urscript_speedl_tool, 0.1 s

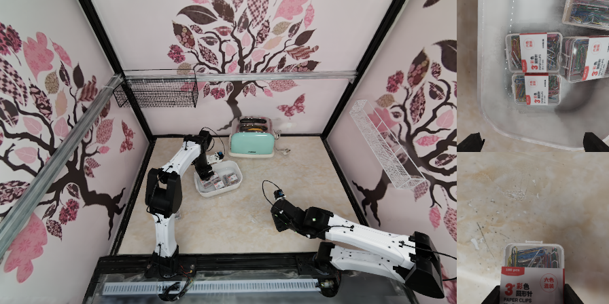R 208 779 299, -13 85 50, 95 -3 31, 49. L -137 770 518, -2 100 9, 50 9 -86, 85. Camera 886, -1 76 65, 100 1 0

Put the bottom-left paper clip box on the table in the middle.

speedl(in_tool([-0.055, 0.021, 0.024, -0.02, -0.03, -0.05]), a=5) # right
rq_move(154) # right
speedl(in_tool([0.000, 0.000, 0.000, 0.00, 0.00, 0.00]), a=5) # left
rq_move(23) # left
